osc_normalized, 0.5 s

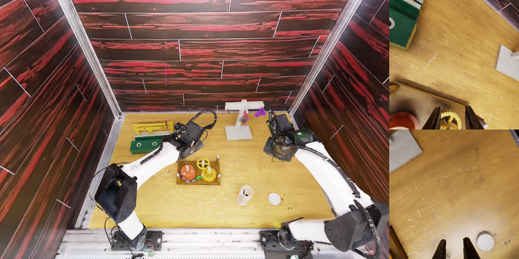R 294 -273 218, 40 -19 -90, -48 -87 -3, 20. L 369 74 165, 60 -14 -78, 35 -84 42, 23. Camera -124 62 885, 63 0 -77, 0 -100 -1

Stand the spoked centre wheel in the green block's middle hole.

[0.000, 0.000, 0.002, -0.008, 0.004, 0.004, 0.57, -0.126, -0.232, -0.098, 0.236, 0.275, -0.245, 0.50]
